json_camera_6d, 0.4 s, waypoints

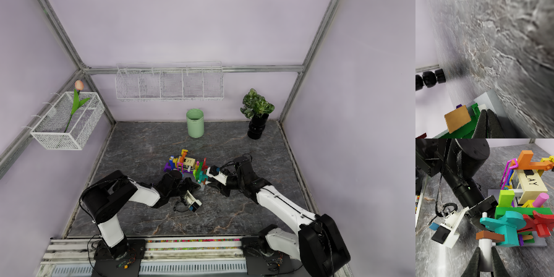R 12 198 786, -84 15 52, 24 -76 61, 14. L -49 247 903, 74 7 67, -51 71 48, 0. Camera 878, 0 -63 -77
{"right": {"position": [0.012, 0.198, 0.786], "rotation": [-0.487, -0.634, -0.601, 0.235, -0.757, 0.609], "gripper": 0.014}, "left": {"position": [-0.049, 0.247, 0.903], "rotation": [0.445, 0.699, -0.560, -0.510, 0.712, 0.483], "gripper": 0.000}}

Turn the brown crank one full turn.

{"right": {"position": [0.011, 0.199, 0.787], "rotation": [-0.486, -0.634, -0.601, 0.233, -0.758, 0.610], "gripper": 0.034}, "left": {"position": [-0.048, 0.248, 0.894], "rotation": [0.432, 0.697, -0.573, -0.521, 0.711, 0.472], "gripper": 0.001}}
